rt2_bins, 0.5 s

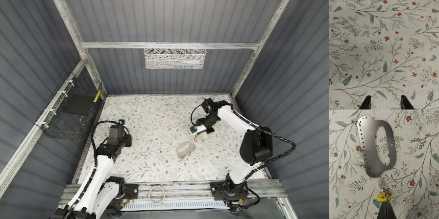R 286 -161 131, -12 35 -93, 90 44 5, 0. L 265 283 143, 67 -1 -74, -2 -100 0, 36. Camera -119 67 876, 63 -2 -78, -3 -100 1

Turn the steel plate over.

0 123 138 125 130 132 150 255 128 128 128 128 127 129 156
